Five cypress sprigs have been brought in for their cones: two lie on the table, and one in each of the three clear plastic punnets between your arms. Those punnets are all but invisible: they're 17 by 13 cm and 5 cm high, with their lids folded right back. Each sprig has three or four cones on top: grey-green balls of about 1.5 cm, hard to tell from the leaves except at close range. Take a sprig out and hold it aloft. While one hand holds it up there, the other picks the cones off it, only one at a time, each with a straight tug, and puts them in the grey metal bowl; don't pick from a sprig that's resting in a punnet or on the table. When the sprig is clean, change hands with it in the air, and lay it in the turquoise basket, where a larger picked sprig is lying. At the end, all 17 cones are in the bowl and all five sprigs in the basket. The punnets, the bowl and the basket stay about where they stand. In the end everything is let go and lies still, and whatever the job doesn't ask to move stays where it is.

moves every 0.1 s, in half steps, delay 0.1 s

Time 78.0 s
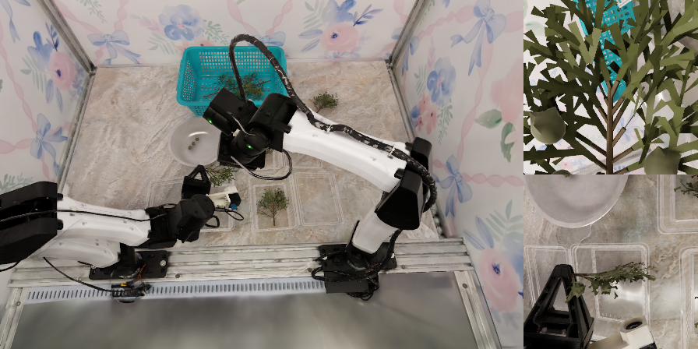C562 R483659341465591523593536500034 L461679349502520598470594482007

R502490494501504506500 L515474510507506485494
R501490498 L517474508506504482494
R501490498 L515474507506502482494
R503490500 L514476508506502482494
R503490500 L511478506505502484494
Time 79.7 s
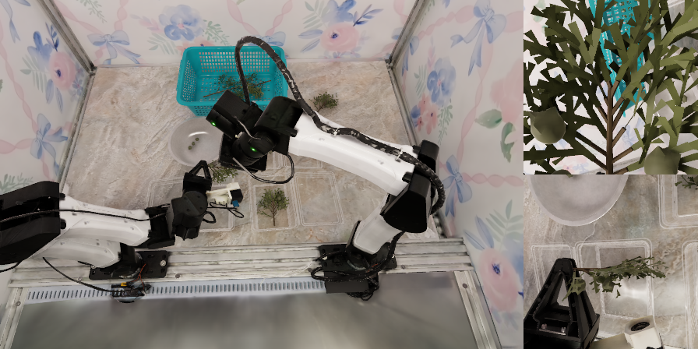C562 R483658340463590524592539498034 L463675350506516598477596486007

R479550517
R474558520
R474552520500502497500
R474546520500502497494
R477536520500502500494
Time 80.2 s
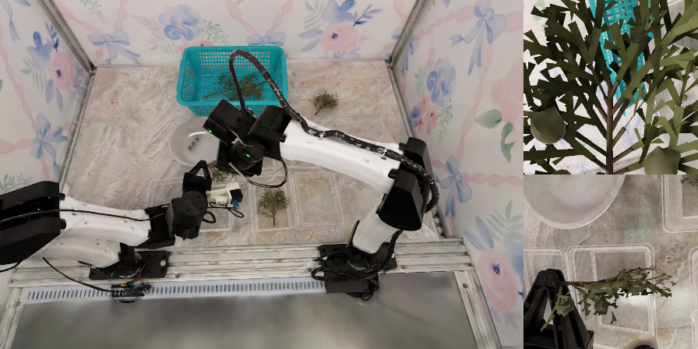C562 R480666341464590523593538498033 L463675350506516599477596486007

R481534518
R486530515
R486528512
R487526513
R489528511
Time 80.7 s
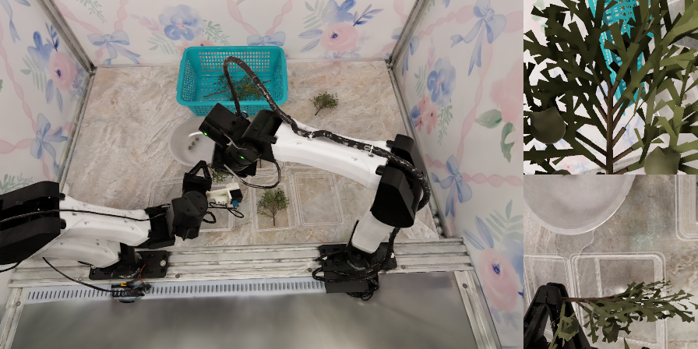C562 R477670343463590524592539498029 L462675350505516599476596485007

R491528511
R491526508
R493524509
R494522508
R497520508
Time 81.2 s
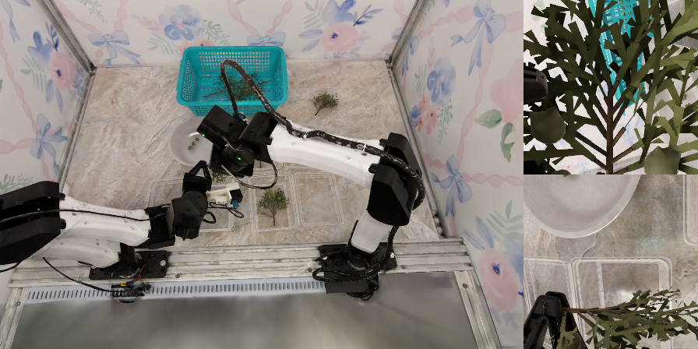C562 R475672344463590524592539498029 L462675350505516599476596485007

R499518507
R501516506
R501516506
R501514506
R500508503
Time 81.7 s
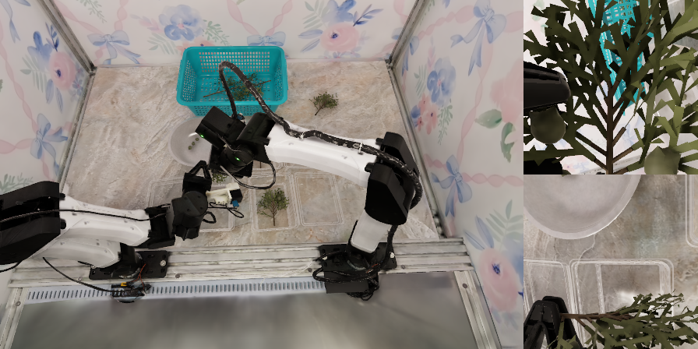C562 R475673344463590524592538498029 L462675350505516599476596485007

hold
hold
hold
R502498501500500500472
R502498501500500500472
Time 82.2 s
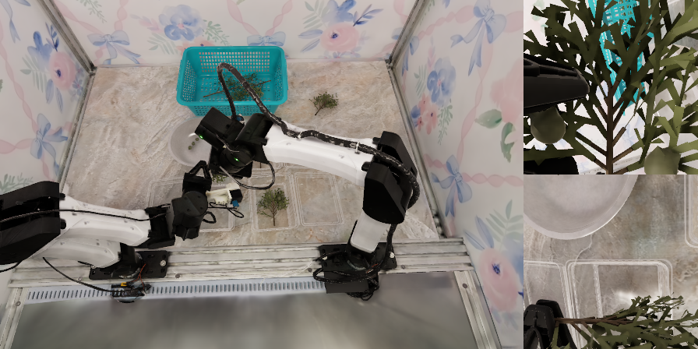C562 R475674344464590523593538498021 L463676350506516598476596485007

R508484481500500500489
R512472459500500500489
R524448427500500500489
R534426395
R536416383495496503490 L496502502
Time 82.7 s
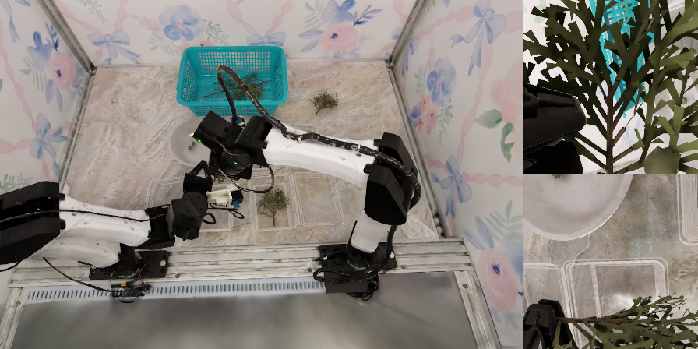C562 R475673341466590527593536496013 L464675349507516598478597486007

R534416382493494505490 L491506505499496507494
R532442433 L499504502
R527464463
R521478509502500497490
R514480544507494498490
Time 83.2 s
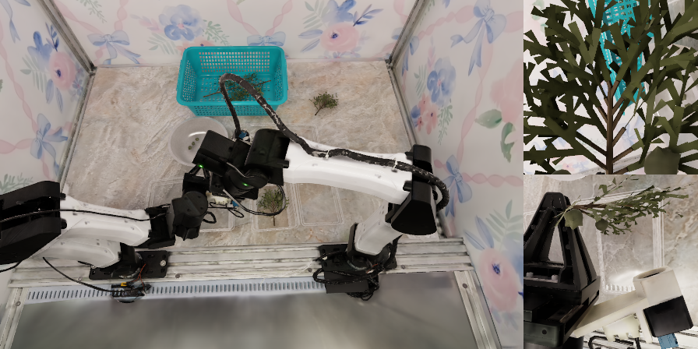C562 R479663325464591523593537498013 L462676350505516599476596485007

R507480572508486499490
R503486586510480497490
R495494585510474497490
R490498555507474498490
R480498555508472499490
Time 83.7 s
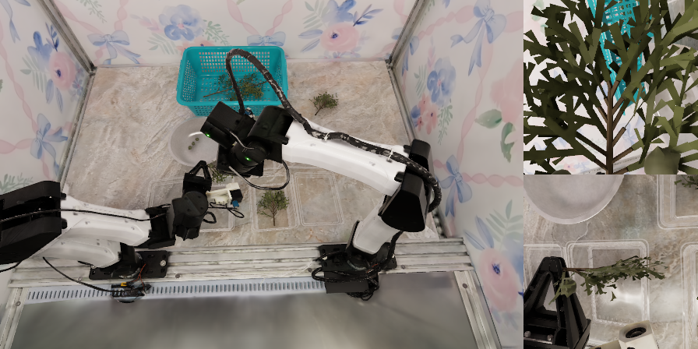C562 R482663340467591526594534502013 L462676350505516599476596485007

R472496559510472500490
R465496574512470501490
R472496562509476502490
R463500557510474503490
R454502555510474503490
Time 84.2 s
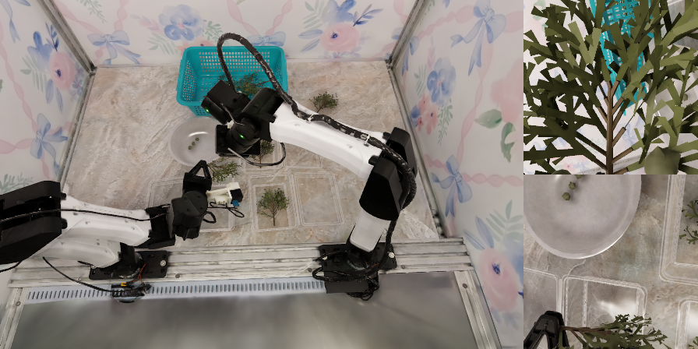C562 R479666353468591526594530513013 L463675350505516599477596486007

R443508567512472504490
R452506554509478505490
R449508549510478503490
R439508546512476504490
R426510556513474505490
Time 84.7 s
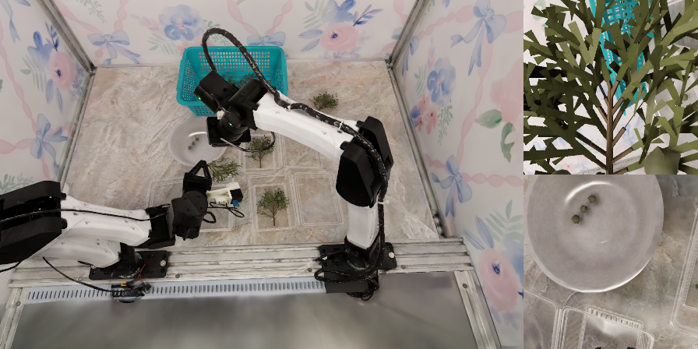C562 R472670364466590527593527525013 L463675350505516599477596486007

R443512544509480505490
R445518544510480503490
R444520542510478503490
R431524553513476503490
R444522542510480503490
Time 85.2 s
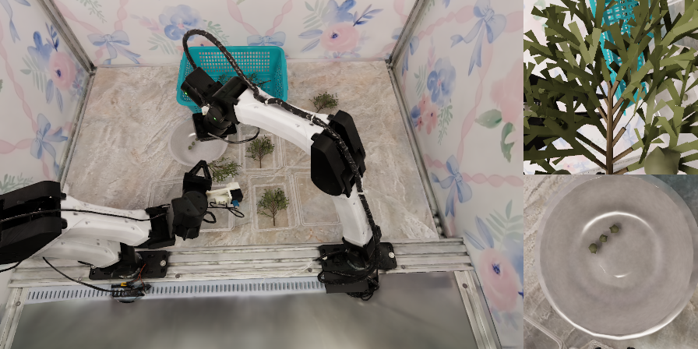C562 R462676373464589528590525536013 L463675350505516599477596486007

R452534536509480502490
R457542532510478500490
R449550539512476501490
R459538529509480502490
R467540523509482502490
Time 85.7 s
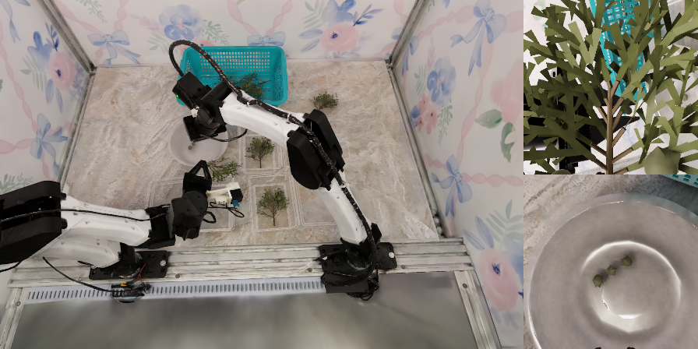C562 R454687379464589528587520546013 L463675350505516599477596486007

R472534516509482502490
R471532518509484505490
R476538514506486502490
R481540508504488501490
R485538506503488500490
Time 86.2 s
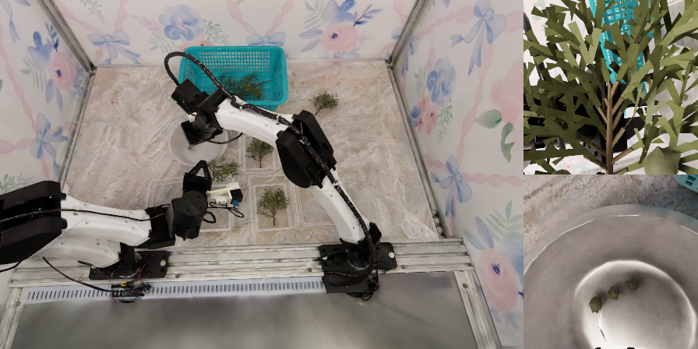C562 R450695382463588529583517553013 L463675350505516599476596486007

R488534506503490500490
R488530506503490500490
R489528504501490498490
R492524501500492500490
R492526501500492500490
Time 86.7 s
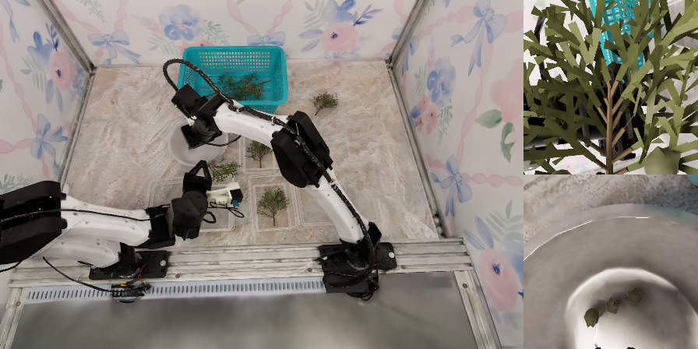C562 R449699383463588529582515556013 L463675350505516599476596486007

R490522503502492501490
R490522503502492501490
R494522501500494500490
R496520499
R496516499
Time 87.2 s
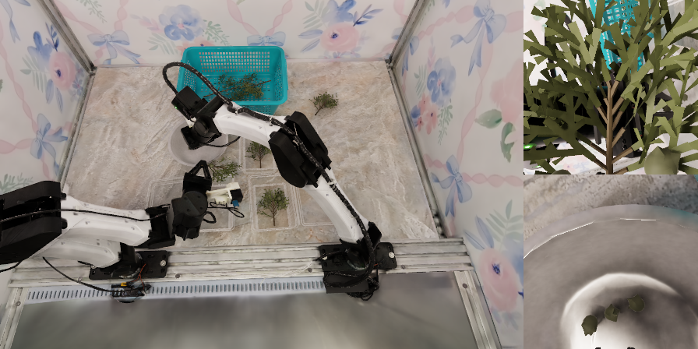C562 R449700384463588530581515557013 L463675350505516599476596486007

R496514499
R496514499
R497512498
R497508498
hold
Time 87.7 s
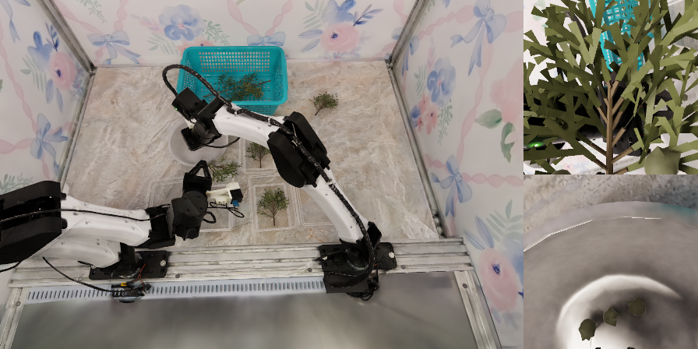C562 R449702384463588530580514558013 L463675350505516599476596486007

hold
hold
hold
hold
R502498501500500500514
R500498500500500500512
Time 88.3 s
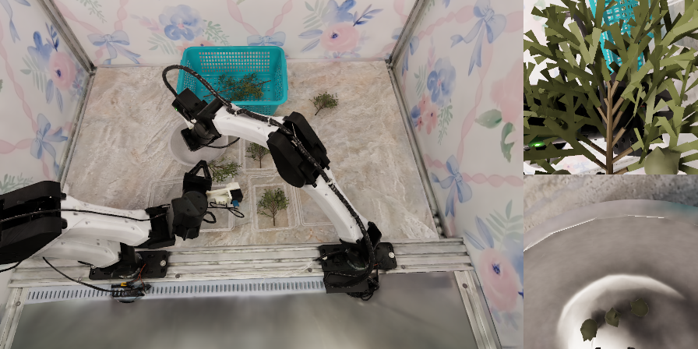C562 R448702384462588529580515559014 L463675350505516599476596486007

R500498500500500500510
hold
hold
hold
R503480500498504503500
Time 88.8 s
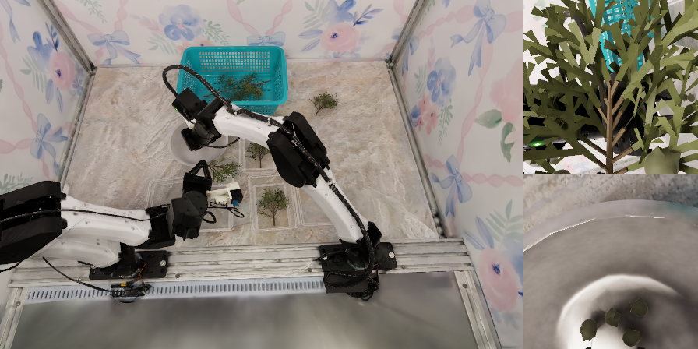C562 R448702384462588529580515559024 L463675350505516599476596486007

R504462498495508506500
R508420493490516515500
R513374490487524523500
R523334477483530532500
R516342482489526530500
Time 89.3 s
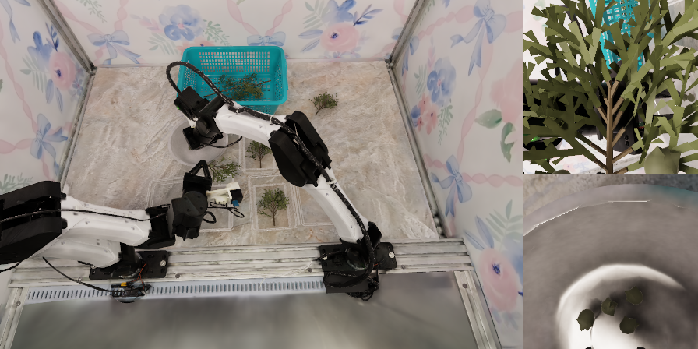C562 R450700382462589525583520553024 L463675350505516599476596486007

R525334471490528533500
R549368444482530529500
R577394418473534527500
R579408415475532526500
R567410428483530528500
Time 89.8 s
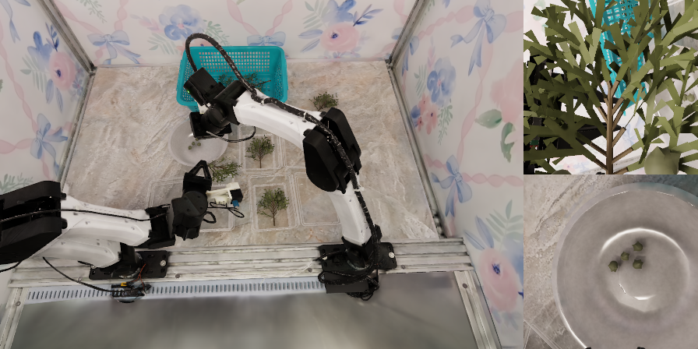C562 R459678374454585524586537535024 L463675350505516599476596486007

R552418439488528529500
R533440457493522522500
R529446454491520521500
R530446445490520523500
R544446431487522523500
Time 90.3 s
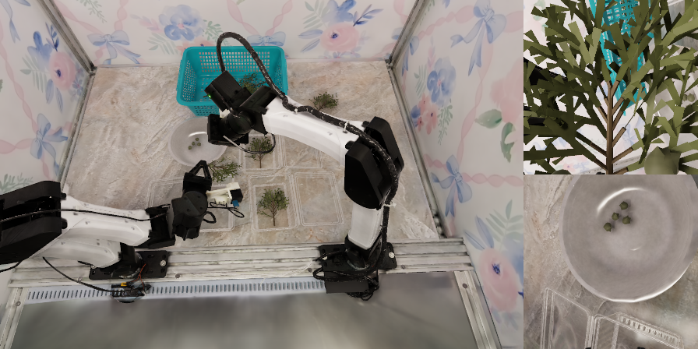C562 R470671363449583523586548518024 L463675350505516599476596486007

R529442444493518522500
R515440438494518523500
R509450431491520524500
R513462421490520520500
R496476428491522521500
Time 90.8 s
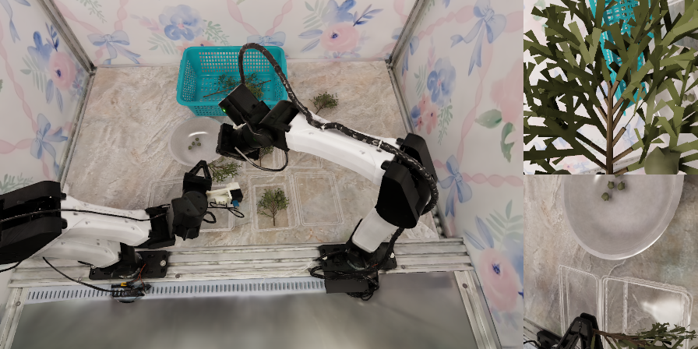C562 R476666351445580522583556505024 L463675350505516599476596486007

R480486444493522522500
R479494466496520518500
R476500491499516514500
R475494513503514512500
R474500517504510511500
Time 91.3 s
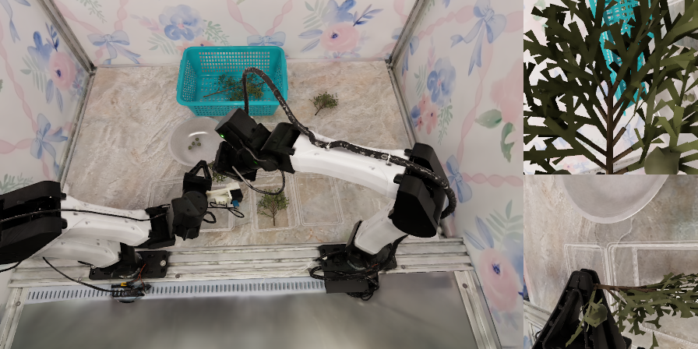C562 R473668341441578521579561495024 L463675350505516599476596486007

R477508513505506507500
R481508511503506505500
R485504509503504505500
R485502509503504505500
R487504507505504504500
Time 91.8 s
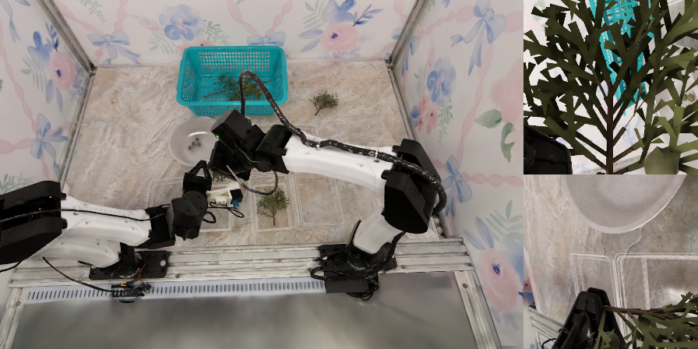C562 R469670343440576523577563493024 L463675350505516599476596486007

R489502507505504504500
R491502505
R491502505
R492500504
R496498502
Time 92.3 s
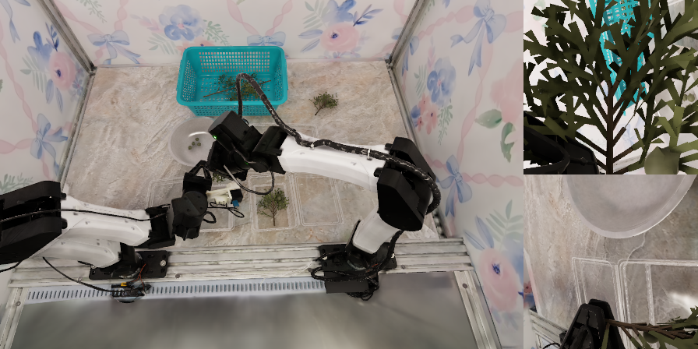C562 R467672344439576524577564494024 L463675350505516599476596486007

R497496500
R498494499
R500494500
R500494500
R498494499
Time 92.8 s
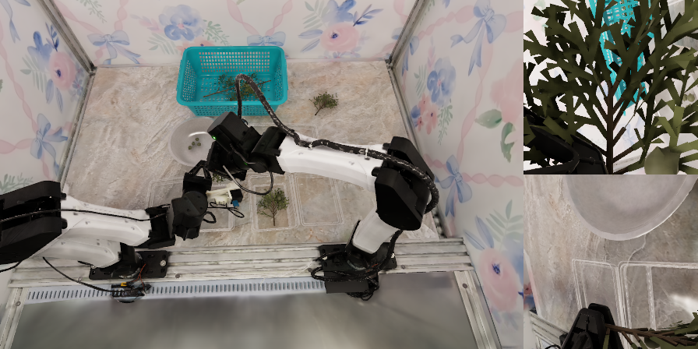C562 R467673345439576524577564493024 L463675350505516599476596486007

R498494499
R501494498
R501494498
R503494500
R501494498
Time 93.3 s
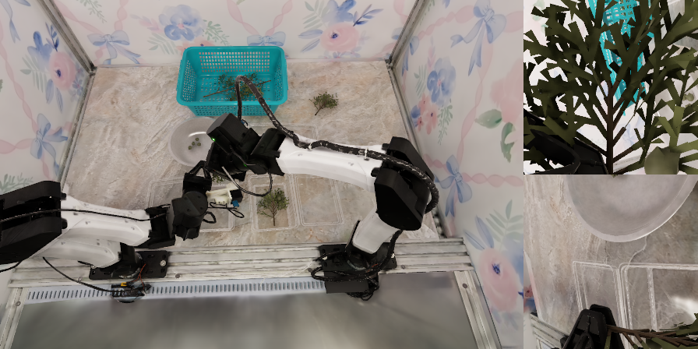C562 R467673345439575526576564493024 L463676350505516599476596486007

R501494498
R503494500
R503494500
R501494498
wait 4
R501500498498500499476
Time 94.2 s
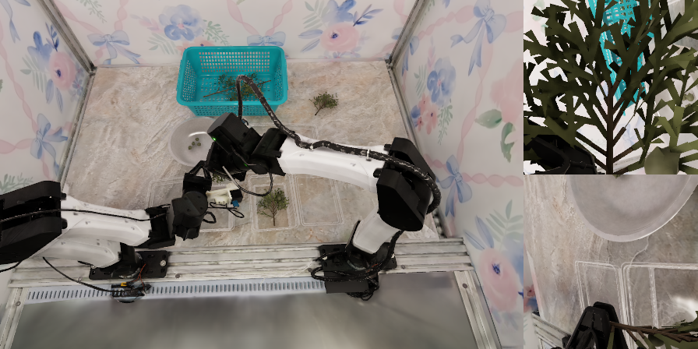C562 R467672345439575526576565493024 L463676350505516599476596486007

R501500498498500499476
R512484479497500500490
R523468457497500500490
R534452437497498500490
R539442424 L490504503
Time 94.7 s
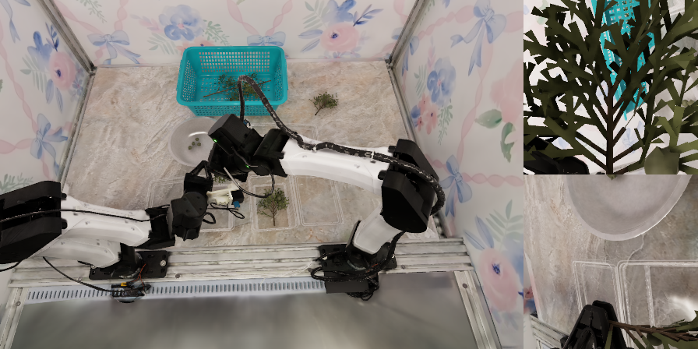C562 R470670343441575529577563492012 L466674349511515598481597487007

R540436410495494503490 L478512506497492510494
R531452418493492502490 L468522508495488519494
R536470442494500498490 L483512502497494513494
R539488454495504491490 L493504499
R534490460496506489490
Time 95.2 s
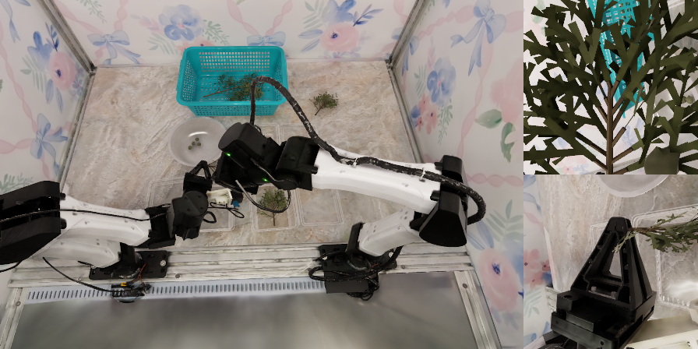C562 R475658329436573525574567496012 L463676350506517598476596485007

R529482467497504495490
R516492515502502494490 L500496500
R504502554507496491490 L501496498
R494508582511490489490 L503496500
R487516591512484484490
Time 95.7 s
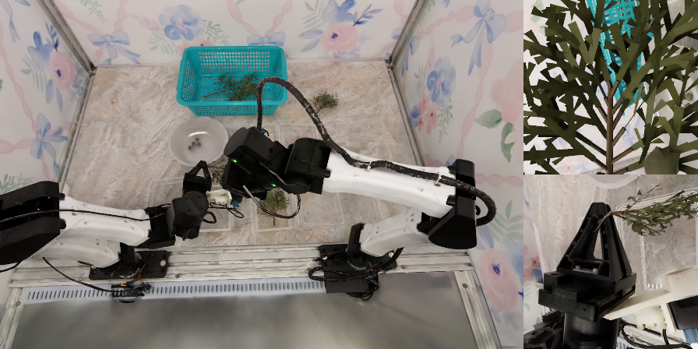C562 R479656328439575525577564495012 L463676350506517598475596485007

R482524588512476484490
R483518558510478487490
R478518557509476489490
R472518562511474489490
R467524581513474487490
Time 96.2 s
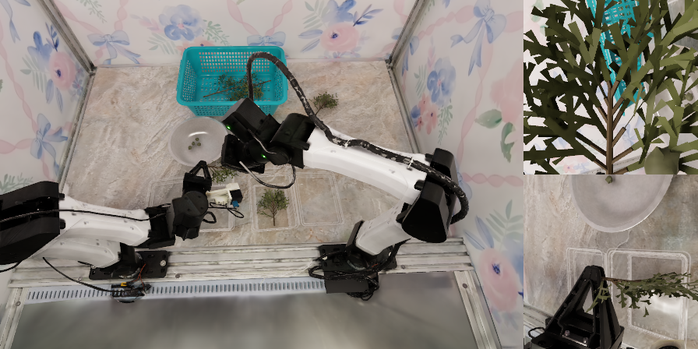C562 R478660343444579526582557505012 L463676350506517598475596485007

R476524563509480489490
R468526557510478487490
R458526556511476489490
R447532571513476487490
R463534557509482489490
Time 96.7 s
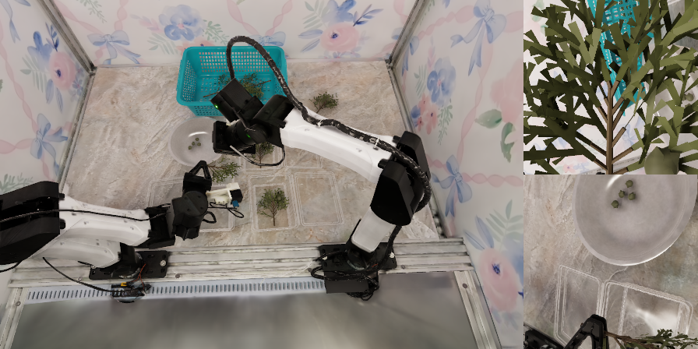C562 R472663355447581526585549518012 L463675350506517598476596485007

R459538552508482486490
R451536550510480487490
R435540561513478487490
R454542545507484488490
R460554542507484485490
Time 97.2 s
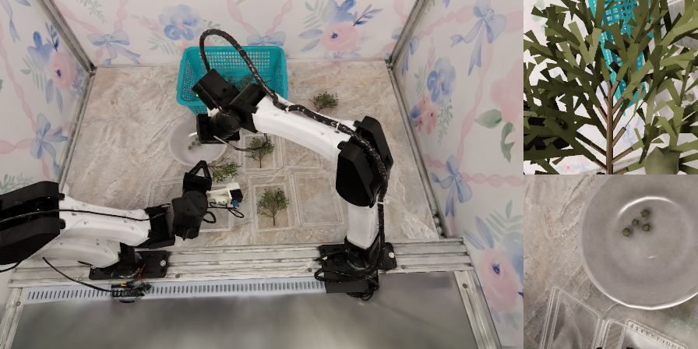C562 R461669366450583525585542532012 L463675350506516598476596485007

R458556544511484483490
R445562554514482483490
R460558542510486485490
R469570537509484482490 L500500500498498480494
R473578532509482482490 L500500500498494460494
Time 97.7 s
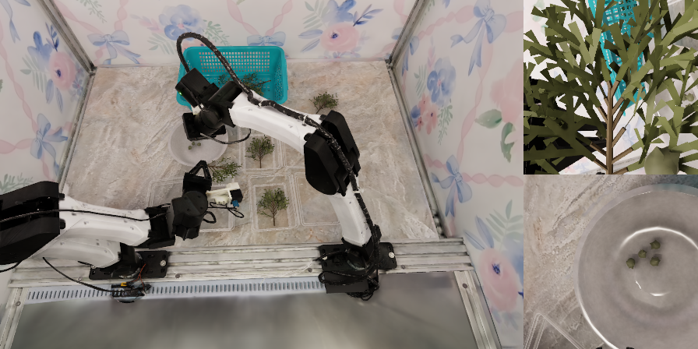C562 R453676373453585526585534540012 L463675350506516598476596485007

R463584537512480481490 L500500500495492445494
R469596529512480481490 L500500500495488422494
R476592521511482483490 L500502500493486411494
R480578515510484487490 L500500500493486411494
R480560515511488493490 L500500500494488424495
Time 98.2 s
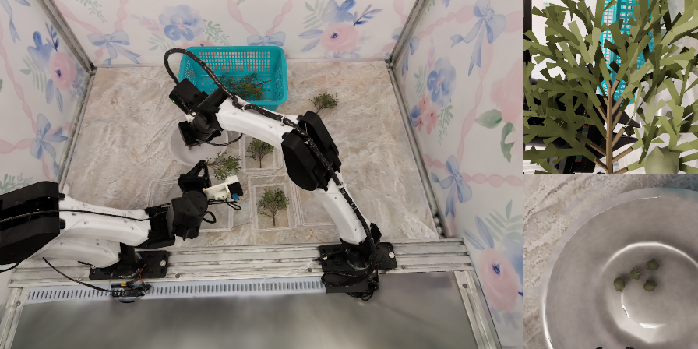C562 R449689377460588526583523551012 L463675350506517598512598483007

R480554515509490495490 L500502500494488424495
R483554515507492495490 L500502500495488425494
R487558510505492494490 L500502500494490429494
R488560509503494492490 L500502500495490435494
R489554507502494494490 L500502500496490441494
